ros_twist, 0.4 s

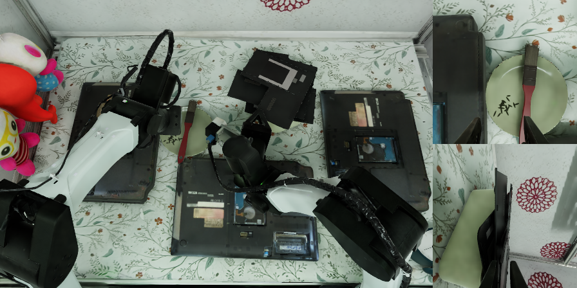R 427 -98 105, 94 -25 -22, 21 -8 97, 12. L 428 130 106, 45 -7 -89, -12 -99 2, 42. Camera 54 23 821, 39 -2 -92, -5 -100 0

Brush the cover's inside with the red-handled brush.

right_twist: {linear: {x: 0.003, y: -0.003, z: 0.016}, angular: {x: -0.05, y: -0.09, z: 0.00}}
right_gripper: {position: 0.000}
left_twist: {linear: {x: 0.000, y: 0.000, z: 0.000}, angular: {x: 0.00, y: 0.00, z: 0.00}}
left_gripper: {position: 0.042}
